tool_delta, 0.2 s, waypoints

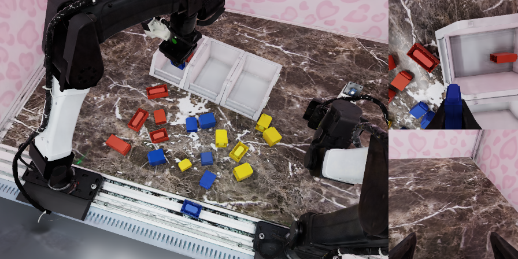R 390 630 366, 52 40 75, 84 -11 -53, 91. L -41 591 498, -12 99 11, 56 -2 83, 15. Camera 714, 0 90 43, 100 -1 0

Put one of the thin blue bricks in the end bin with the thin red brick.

R500500500 L525527510502498495485
